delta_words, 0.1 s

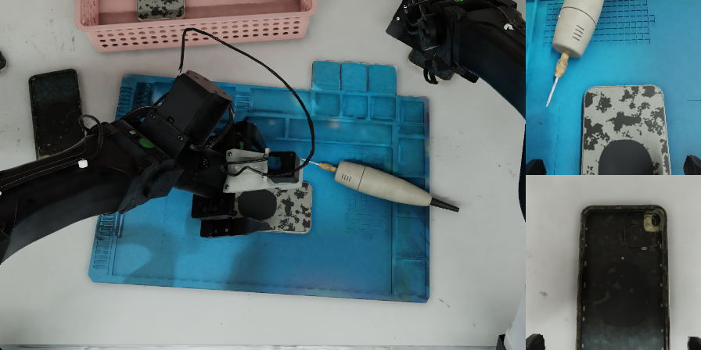R 258 820 487, 27 85 45, 84 3 -55, 86. L 0 808 253, 65 76 1, -6 7 -100, 86. Camera 859, 0 95 32, 100 0 0

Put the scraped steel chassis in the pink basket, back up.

R right 1 down 12 near 6 tipnear 2 open 1 L left 3 down 22 near 3 tipnear 2 tipleft 2 open 1
